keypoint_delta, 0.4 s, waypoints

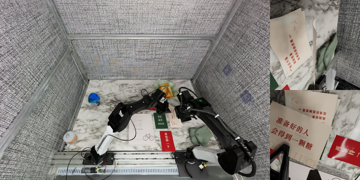R 299 714 356, -4 97 22, 23 22 -95, 0. L 267 775 425, 79 60 -13, 60 -80 -4, 1. Camera 889, 0 77 64, 100 0 0

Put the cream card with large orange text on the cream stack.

R530477479501501496499500495 L528534494505492505512486505
